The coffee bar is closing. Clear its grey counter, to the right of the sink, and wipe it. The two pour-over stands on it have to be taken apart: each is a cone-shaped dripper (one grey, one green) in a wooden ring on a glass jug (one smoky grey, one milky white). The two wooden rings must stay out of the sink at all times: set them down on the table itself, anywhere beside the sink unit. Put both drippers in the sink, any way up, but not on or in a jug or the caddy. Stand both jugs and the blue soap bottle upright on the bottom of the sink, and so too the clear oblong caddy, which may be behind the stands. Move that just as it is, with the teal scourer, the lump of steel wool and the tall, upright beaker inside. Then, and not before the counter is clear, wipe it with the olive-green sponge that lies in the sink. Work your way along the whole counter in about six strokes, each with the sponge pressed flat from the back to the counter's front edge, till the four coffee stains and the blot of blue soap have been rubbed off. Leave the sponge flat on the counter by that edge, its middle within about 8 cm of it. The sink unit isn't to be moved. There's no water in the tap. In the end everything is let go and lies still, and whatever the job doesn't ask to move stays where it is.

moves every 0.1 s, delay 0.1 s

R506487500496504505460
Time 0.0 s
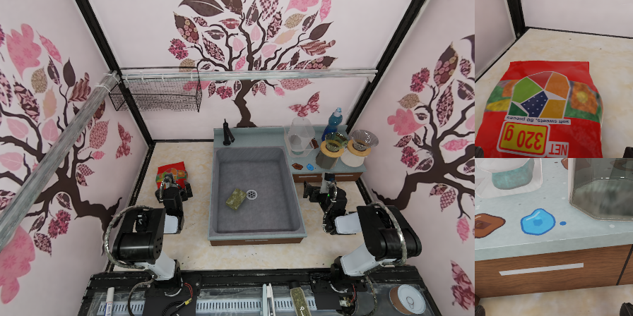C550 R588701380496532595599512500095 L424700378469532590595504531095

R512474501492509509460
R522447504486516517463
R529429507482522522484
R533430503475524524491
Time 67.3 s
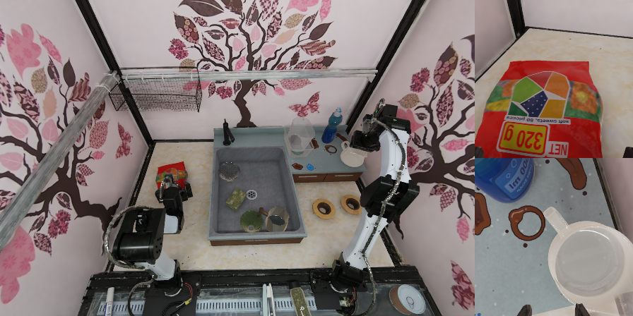C550 R628666405502587548597511477031 L424700378469532590595504531095

R502500504
R501499503
R500498502
R500497502
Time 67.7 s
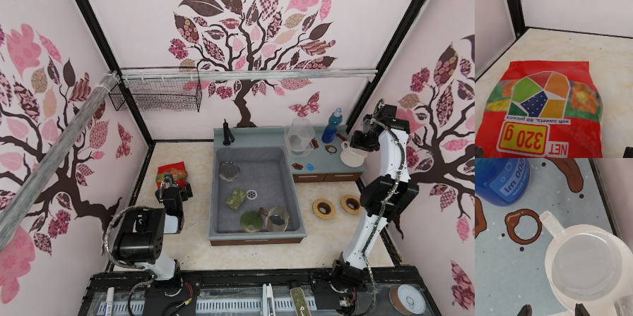C550 R629667406503587548597510476031 L424700378469532590595504531095

R499497501
R500497501
R500498500
hold
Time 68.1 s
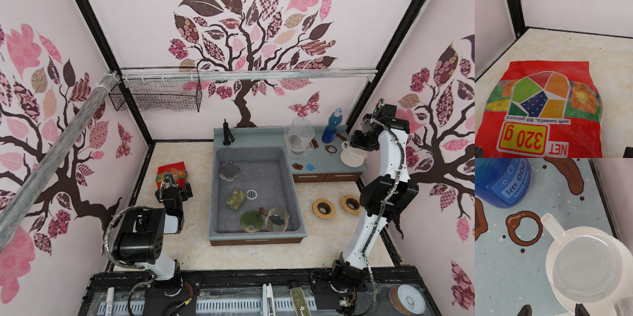C550 R629666407503587549597510476031 L424700378469532590595504531095

hold
hold
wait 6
R499510504500495500506
R498518510500490500506
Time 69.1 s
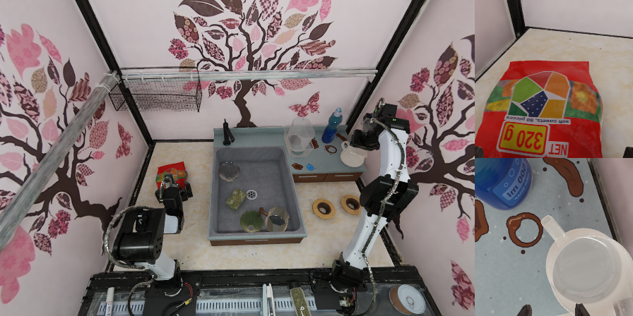C550 R629666407503587549597510477034 L424700378469532590595504531095

R497529516500489501500
R497538521500490501500
R498536519500494501500
R498529517501496500500
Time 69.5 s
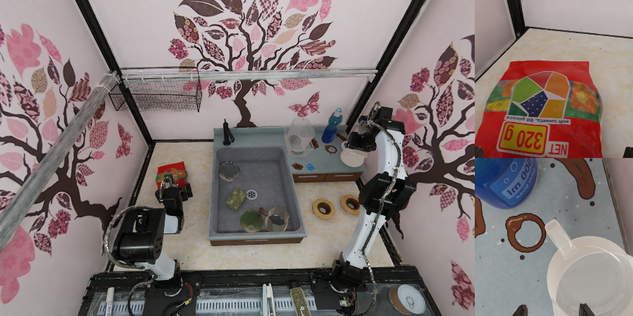C550 R629675411499588548598510483037 L424700378469532590595504531095

R497519515502497500500
R496515514503497500500
R497512511502497500500
R497511507
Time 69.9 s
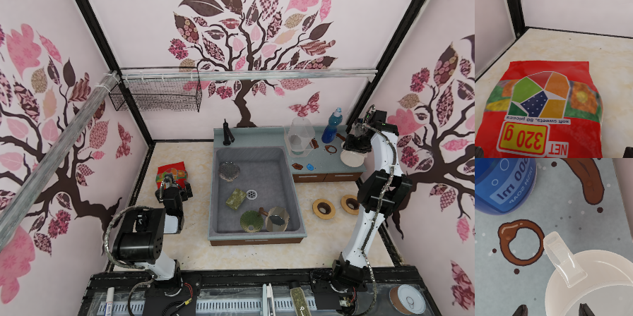C550 R628679414499587549598510485037 L424700378469532590595504531095

R497508504
R497506503
R497505502
R497505502
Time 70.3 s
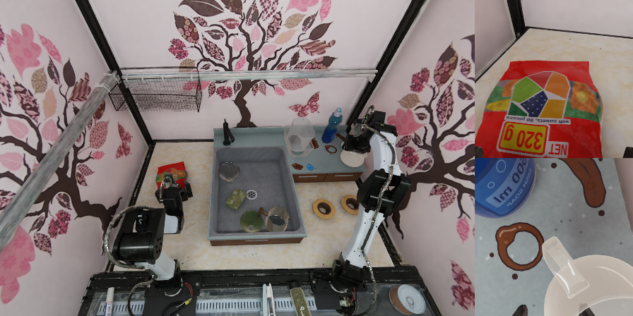C550 R629680415499587549598510485037 L424700378469532590595504531095

R497505501
R497503501
R498501501
hold
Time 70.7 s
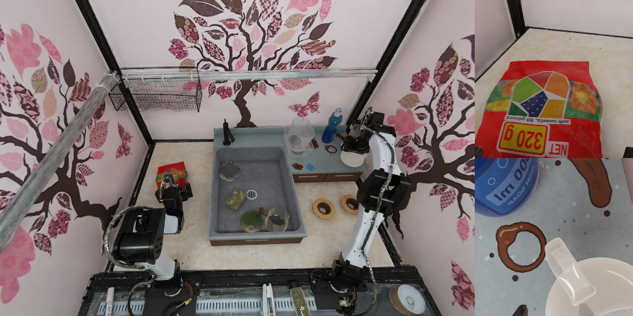C550 R628681415497587549599510487037 L424700378469532590595504531095

hold
hold
hold
R501499499500500500463
R501499499500501500463
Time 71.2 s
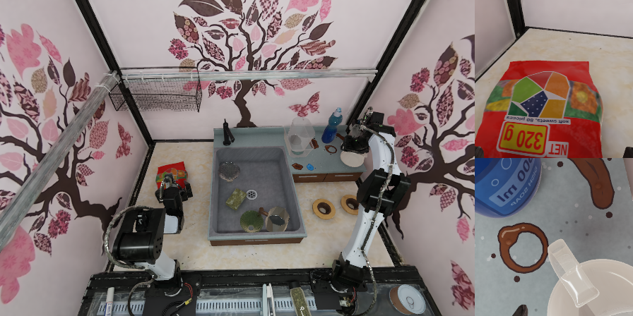C550 R628681415497587549599510487017 L424700378469532590595504531095

R500499499500500500483
R500499499500501500489
R500499499500501500489
R500499499500501500489
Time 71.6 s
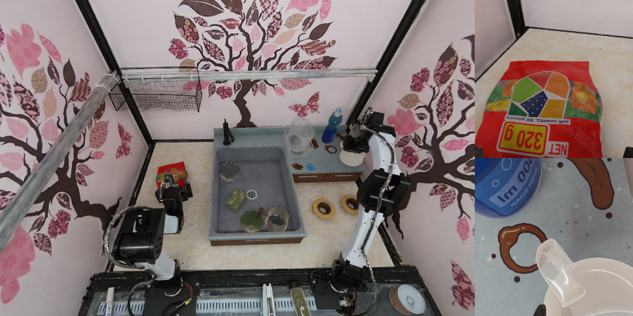C550 R628681415497587549599511487012 L424700378469532590595504531095

R500488498
R500477497
R499466493
R498457492
R498467491
R499482492
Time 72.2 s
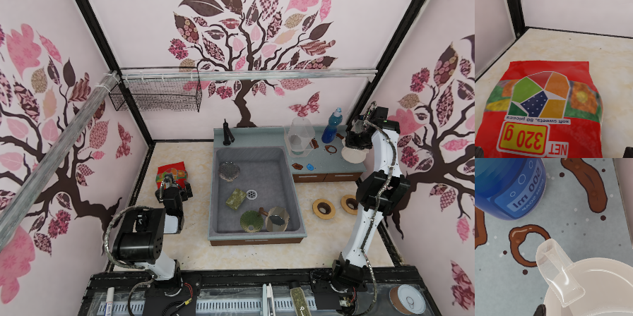C550 R627671414498586551599510487012 L424700378469532590595504531095

R499495495
R500498497
R501496500
R502493502
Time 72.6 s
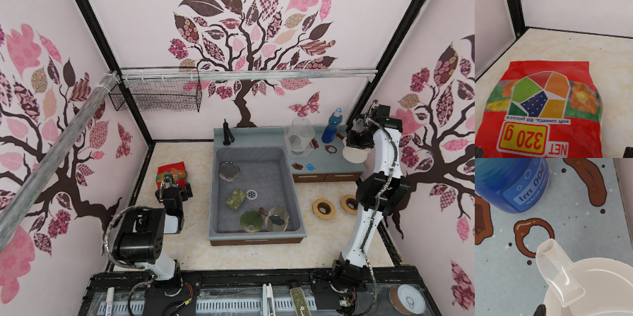C550 R627672412497588548599511487012 L424700378469532590595504531095

R502492502
R502493502
R501497500
R501498500
